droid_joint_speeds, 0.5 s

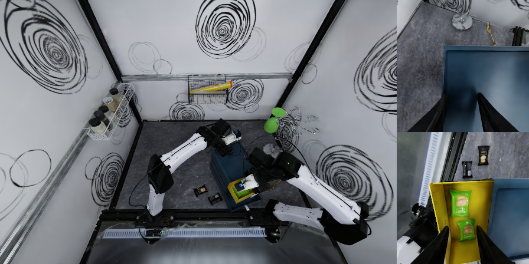R joints 47 62 72 -90 -6 -63, 101 -170 232, 5 20 -98, 94 34 11, 49. L joints -50 112 111 -56 15 15, 294 -96 237, 15 -57 -81, -94 -34 7, 53. Camera -129 73 893, 65 -1 -76, -1 -100 0

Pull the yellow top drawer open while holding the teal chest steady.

[-0.02, 0.03, -0.07, 0.03, -0.01, -0.01, 0.33, 0.00, 0.00, 0.00, 0.00, 0.00, 0.00, 0.41]
